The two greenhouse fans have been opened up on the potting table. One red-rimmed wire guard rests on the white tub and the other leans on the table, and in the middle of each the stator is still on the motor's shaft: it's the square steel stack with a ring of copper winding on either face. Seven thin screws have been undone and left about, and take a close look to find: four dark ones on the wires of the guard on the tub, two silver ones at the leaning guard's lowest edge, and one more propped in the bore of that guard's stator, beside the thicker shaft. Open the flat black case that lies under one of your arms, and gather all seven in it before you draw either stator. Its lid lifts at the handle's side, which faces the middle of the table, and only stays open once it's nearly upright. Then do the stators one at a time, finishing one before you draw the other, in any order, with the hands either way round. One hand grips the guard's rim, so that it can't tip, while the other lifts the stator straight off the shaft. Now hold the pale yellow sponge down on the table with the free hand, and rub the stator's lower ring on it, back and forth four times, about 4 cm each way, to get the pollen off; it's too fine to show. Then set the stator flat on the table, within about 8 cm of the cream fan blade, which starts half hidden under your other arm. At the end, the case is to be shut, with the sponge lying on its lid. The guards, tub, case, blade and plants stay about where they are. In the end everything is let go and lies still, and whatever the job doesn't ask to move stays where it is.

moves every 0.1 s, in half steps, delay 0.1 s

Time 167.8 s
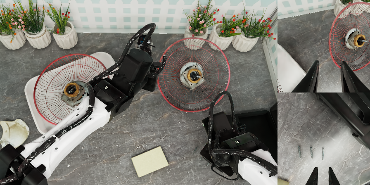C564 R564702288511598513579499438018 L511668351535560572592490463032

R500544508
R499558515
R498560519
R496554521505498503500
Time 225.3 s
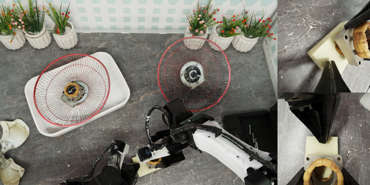C564 R513708289449583478459499591058 L503712284564559549576443469000

R517494503496506501490
R540492519
R554490528
R557488530500500502490
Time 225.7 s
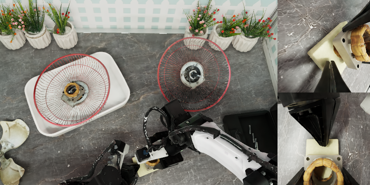C564 R514708289448583478461500592058 L503712284564559549576443469000

R552490526
R518492507502494502490
R489494488502494502490
R463496479502494500490
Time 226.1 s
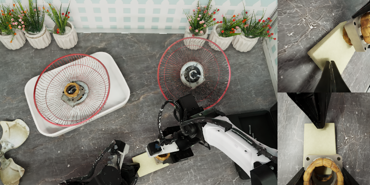C564 R521707293448583479462499593058 L503712284564559549576443469000

R447496470
R447494470
R455494476
R488494490496504501490
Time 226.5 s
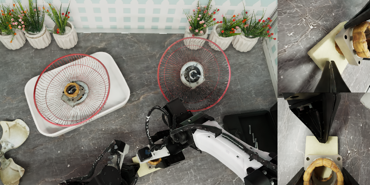C564 R513708289449583478459499591058 L503712284564559549576443469000

R517492503494506501490
R540490519496506503490
R554490526
R554490528
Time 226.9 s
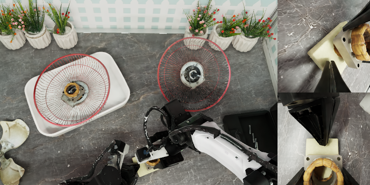C564 R514708289448583478461500592058 L503712284564559549576443469000

R550490525
R517492505502494500490
R489494488502492502490
R463496477502494500490
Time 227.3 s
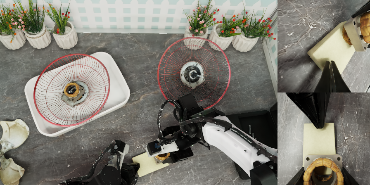C564 R521707293448583479463499593058 L503712284564559549576443469000

R449496469
R447494470
R454494474
R475480485
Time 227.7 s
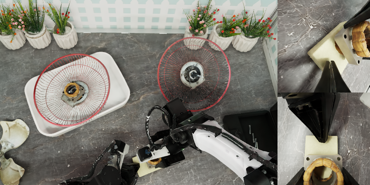C564 R513708289449583478459499591058 L503712284564559549576443469000

R493466493
R511444502 L511480506502500498500
R520422506 L521460514504500497500
R523414512 L520440517
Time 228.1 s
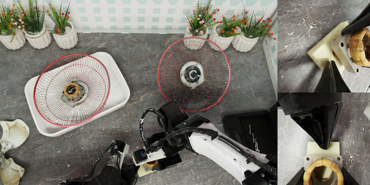C564 R512707287451584477460502591058 L503712284564560548577444469000

R524416518505500505490 L516424519503500493500
R515436513505498507490 L509424513505500493500
R509456504503498505490 L503438505503502495500
R504466499503498505490 L501456504
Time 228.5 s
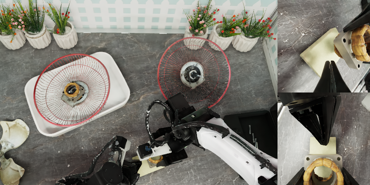C564 R515700289450584477461502592058 L504703285565559548576443469000

R500466502503498505490 L501462504
R499466506505498507490 L505460507503500495500
R498466509505498507490 L508456509505500493500
R496468509507498507490 L511452512506500491500
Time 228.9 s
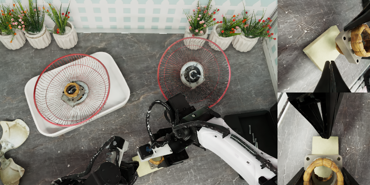C564 R516699288451584476460503592058 L502701283563562547577445469000

R495476507505500507490 L511450512506500491500
R496488501 L513452512506500491500
L515456513506500489500
R498502498 L515462513508500488500
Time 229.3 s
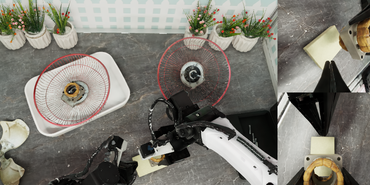C564 R516695289449584479460499592058 L501699283563562547578445470000

R498502498 L515464515508500490500
R498502498 L515464515508500490500
R498502498 L515464515508500488500
R498504498 L515466513506500489500
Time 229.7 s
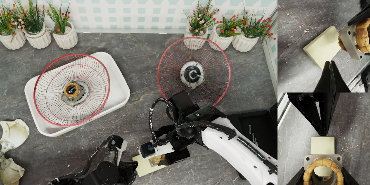C564 R516695289449583479460499592058 L502698283563562547577444469000

R498504498 L514474509506500491500
R500504498 L511482506505500493500
R500504500 L507490503
R500504500 L504494501
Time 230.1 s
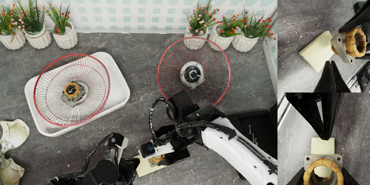C564 R515695289448583478460499592058 L503695284565558548575442468000

R500504500
R500504498
R500504498
R500504498
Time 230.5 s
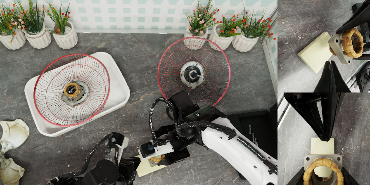C564 R515695289448583479460499592058 L503694285566557549575442468000

R502504498
R502504498
R502504498 L489488498
R502504498 L480474494
R502504498 L463460497501502506514
L447458502500504512507
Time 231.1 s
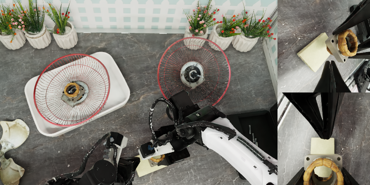C564 R515695289448583479460499592058 L503691284567555550573441467001

L434472517503506524509
L431490522502510532500
L430508526501512536513
L430514526500516539509
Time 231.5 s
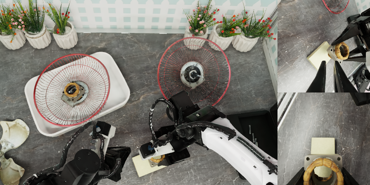C564 R516695289448583478460499592058 L494680291563555554577446465013

R485502497 L432512526499518537513
R468502492500504500490 L436506527501520535509
R447504488498508498490 L440506528502522532513
R427504484498510498490 L442510528500522531509
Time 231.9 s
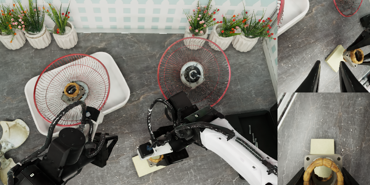C564 R513695289448583479460499592058 L483677299556562555583460461030

R422506485500512498490 L443514530498522529512
R419504492502516500490 L445518531495522527508
R418502500504518499490 L447516533495522525512
R417502504506520499490 L449514532496522523509
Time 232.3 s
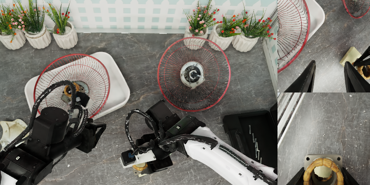C564 R502697282448582476462503592058 L472675308551566555585472456045

R414500509508520498490 L450514534496522521512
R409494514512520500490 L450514534496522519508
R402486519515520503490 L452516536495522517512
R400482520515522505490 L454516538495522515508
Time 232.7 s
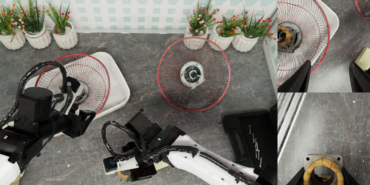C564 R491700278450583476466507594058 L463673318547570554585482450060

R400482520516522507490 L456516537494522513512
R398482520516522507490 L457516539494522511508
R396482521516520507490 L457516539496520509511
R394478521516520509490 L459518541495520507507
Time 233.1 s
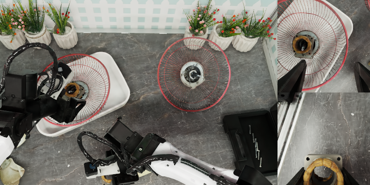C564 R479701274450584478472508596058 L454672328544572554583490445075

R392476521518522511490 L459520541495520507511
R392474519518522511490 L461518542495520507508
R389472518518522511490 L468520535495518505509
R388470520517522513490 L474520525493516504505
